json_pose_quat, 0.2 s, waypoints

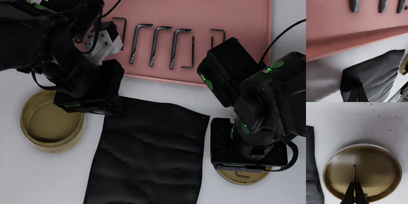R 236 -149 15, 0 0 -100, -5 -100 0, 2. L 323 39 18, -10 -51 -85, -16 -84 52, 0. Camera 3 1 701, 44 -3 -90, -1 -100 3
{"right": {"position": [0.236, -0.149, 0.015], "rotation": [0.000, -1.000, 0.027, -0.001], "gripper": 0.002}, "left": {"position": [0.323, 0.039, 0.018], "rotation": [0.268, 0.959, -0.089, -0.028], "gripper": 0.000}}

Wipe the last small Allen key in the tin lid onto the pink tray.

{"right": {"position": [0.237, -0.150, 0.020], "rotation": [0.000, -1.000, 0.031, 0.004], "gripper": 0.000}, "left": {"position": [0.320, 0.044, 0.014], "rotation": [0.255, 0.962, -0.087, -0.032]}}
